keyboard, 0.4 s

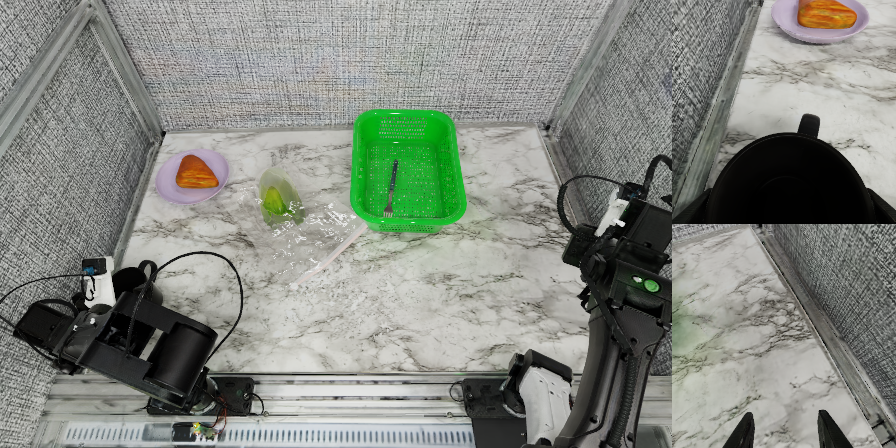R 433 627 384, 33 64 69, 90 0 -43, 36. L -458 776 376, -4 51 86, 100 -1 6, 85. Camera 863, -2 83 56, 100 3 0

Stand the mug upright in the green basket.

L> d1 w1 x12
